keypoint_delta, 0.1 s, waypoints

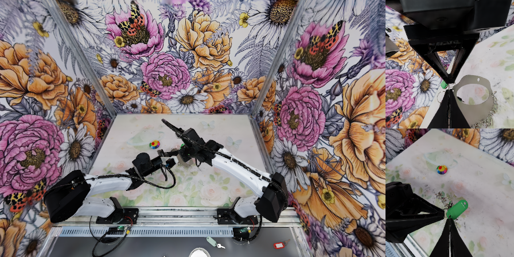R -50 654 408, -44 75 49, 78 4 63, 2. L -83 670 407, 81 5 58, 38 72 -59, 2. Camera 875, 0 76 65, 100 0 0

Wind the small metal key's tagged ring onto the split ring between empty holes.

R500501499504498505497498499 L501497499500491502502498497
